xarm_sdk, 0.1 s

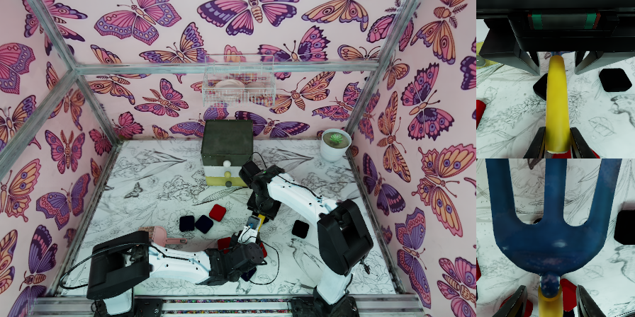R 287 -132 110, 11 -6 -99, -46 -89 0, 50. L 212 -93 101, 78 -40 -48, -46 -89 0, 22. Camera -119 -44 907, 64 0 -77, -1 -100 -1
right.set_servo_cartesian([286.7, -131.6, 110.1, 179.9, -7.4, -27.3])
right.set_gripper_position(459)
left.set_servo_cartesian([212.0, -93.0, 101.4, -179.6, -61.4, -27.9])
left.set_gripper_position(206)

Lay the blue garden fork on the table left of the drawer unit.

right.set_servo_cartesian([284.4, -132.3, 116.1, 179.6, -7.0, -27.3])
right.set_gripper_position(465)
left.set_servo_cartesian([213.2, -95.8, 103.5, -181.1, -61.9, -27.1])
left.set_gripper_position(0)
